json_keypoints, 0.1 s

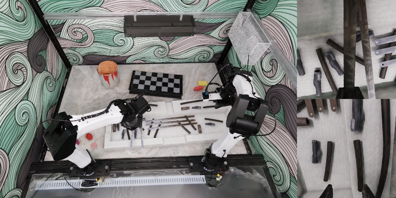R 298 -388 123, 2 14 -99, 100 -4 1, 36. L 203 75 103, 26 -6 -96, -13 -99 3, 11. Camera -180 21 918, 55 -3 -83, -4 -100 1
{"right": {"points": [295.2, -404.3, 241.6, 269.9, -386.5, 122.4, 325.4, -388.7, 123.2]}, "left": {"points": [172.2, 82.6, 218.3, 201.5, 60.0, 103.1, 205.4, 90.6, 102.2]}}

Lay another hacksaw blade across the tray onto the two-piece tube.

{"right": {"points": [308.0, -402.9, 243.3, 279.4, -392.0, 123.9, 335.7, -391.2, 123.8]}, "left": {"points": [177.2, 97.8, 206.2, 212.4, 87.3, 91.5, 211.6, 107.3, 91.2]}}
